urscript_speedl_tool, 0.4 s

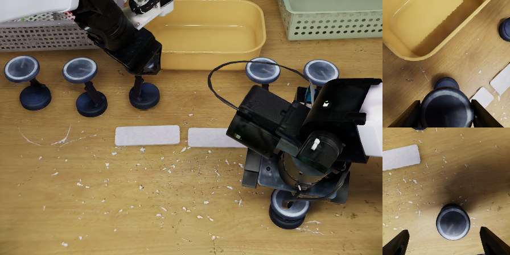R 146 633 414, 3 92 40, 98 5 -18, 88. L -85 619 651, 31 90 32, 72 -1 -69, 61. Camera 726, 0 78 63, 100 0 0

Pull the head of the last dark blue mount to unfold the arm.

speedl(in_tool([0.000, -0.003, 0.000, 0.01, 0.01, 0.00]), a=5) # right
rq_move(0) # right
speedl(in_tool([-0.002, -0.001, 0.001, 0.00, 0.01, -0.01]), a=5) # left
rq_move(196) # left
